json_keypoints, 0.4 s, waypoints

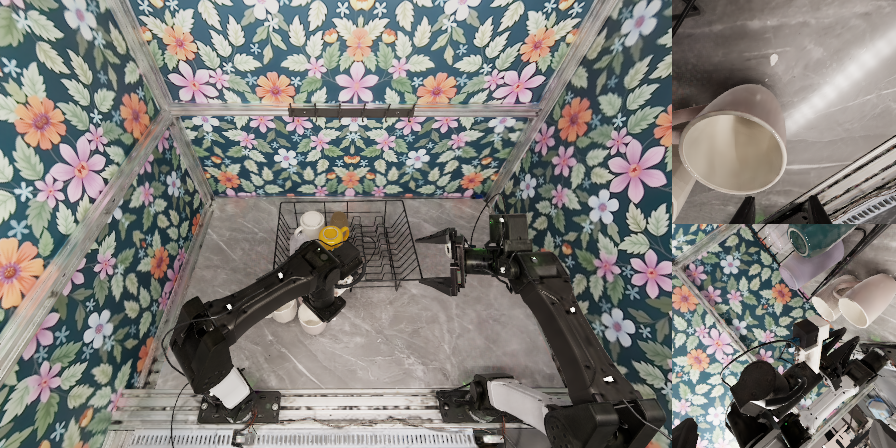R 249 -141 311, 26 89 -37, -64 -14 -76, 95. L 190 95 157, 0 0 -100, -70 -71 0, 31. Camera -122 65 899, 63 -1 -77, 0 -100 0
{"right": {"points": [218.5, -248.3, 356.1, 285.9, -133.5, 354.8, 212.6, -149.2, 267.5]}, "left": {"points": [189.9, 94.9, 277.5, 172.6, 76.6, 157.5, 208.2, 112.7, 157.5]}}

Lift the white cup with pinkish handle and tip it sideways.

{"right": {"points": [218.3, -248.3, 356.3, 285.8, -133.4, 355.2, 212.4, -149.3, 267.4]}, "left": {"points": [186.6, 98.8, 209.5, 169.7, 80.1, 89.6, 204.6, 115.6, 89.5]}}
